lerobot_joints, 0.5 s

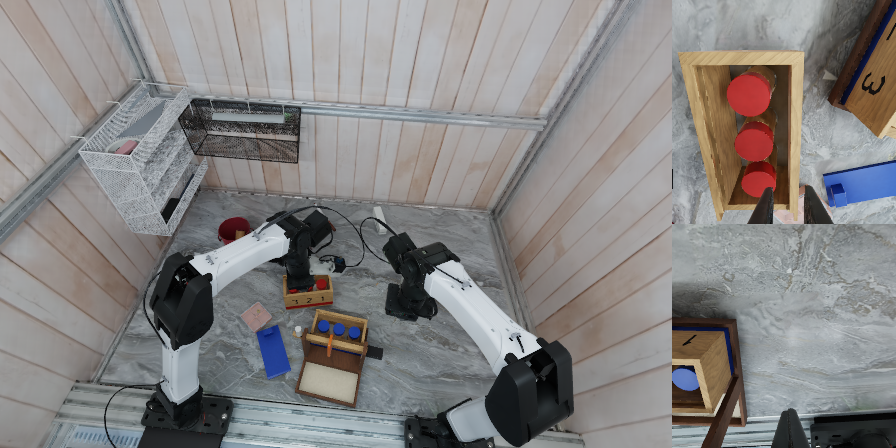R joints 28 86 74 -77 1 35, 225 -185 156, 1 1 -100, -13 -99 -1, 0. L joints -36 113 97 -72 3 40, 305 70 120, 1 -6 -100, -97 -23 1, 20. Camera -106 -41 880, 64 4 -77, 9 -100 2
{"right_j1.pos": 28.1, "right_j2.pos": 86.0, "right_j3.pos": 73.9, "right_j4.pos": -76.9, "right_j5.pos": 0.7, "right_j6.pos": 35.5, "right_grip.pos": 0, "left_j1.pos": -36.1, "left_j2.pos": 112.7, "left_j3.pos": 96.9, "left_j4.pos": -71.6, "left_j5.pos": 2.8, "left_j6.pos": 40.4, "left_grip.pos": 21}

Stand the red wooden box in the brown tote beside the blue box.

{"right_j1.pos": 28.1, "right_j2.pos": 86.0, "right_j3.pos": 73.9, "right_j4.pos": -76.9, "right_j5.pos": 0.7, "right_j6.pos": 35.5, "right_grip.pos": 0, "left_j1.pos": -38.7, "left_j2.pos": 116.0, "left_j3.pos": 101.0, "left_j4.pos": -74.3, "left_j5.pos": -0.2, "left_j6.pos": 38.8, "left_grip.pos": 20}
